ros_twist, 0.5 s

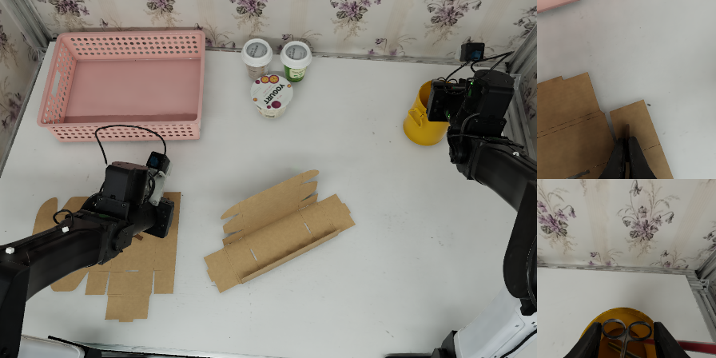R 525 -360 145, 90 -8 -43, -7 -100 5, 44. L 322 208 17, 52 -19 -83, -33 -94 1, 1. Camera -24 -2 842, 44 0 -90, -1 -100 0

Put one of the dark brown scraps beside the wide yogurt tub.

right_twist: {linear: {x: -0.004, y: 0.000, z: -0.018}, angular: {x: 0.00, y: 0.00, z: 0.00}}
right_gripper: {position: 0.039}
left_twist: {linear: {x: -0.004, y: 0.001, z: 0.019}, angular: {x: -0.01, y: 0.02, z: 0.01}}
left_gripper: {position: 0.000}
